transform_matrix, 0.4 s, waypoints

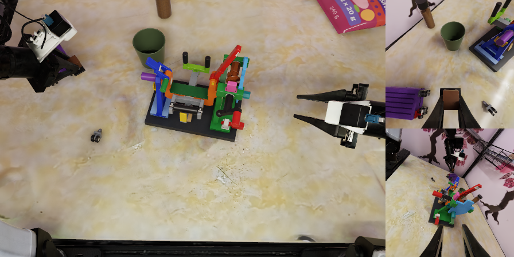R 256 -175 222, 32 91 -27, 85 -15 50, 30. L 399 287 143, 47 -51 -72, -79 -61 -7, 20. Camera -2 12 712, 41 1 -91, 1 -100 -1
right matrix: -0.419 0.850 0.319 0.256 0.387 -0.150 0.910 -0.175 0.821 0.505 -0.267 0.222; gripper: 0.030
left matrix: 0.405 -0.787 0.465 0.399 -0.604 -0.612 -0.510 0.287 0.687 -0.075 -0.723 0.143; gripper: 0.020

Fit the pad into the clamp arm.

right matrix: -0.797 0.552 0.245 0.247 0.319 0.039 0.947 -0.131 0.514 0.833 -0.207 0.220; gripper: 0.037
left matrix: 0.135 -0.953 0.271 0.318 -0.715 -0.283 -0.639 0.199 0.686 -0.108 -0.720 0.179; gripper: 0.000
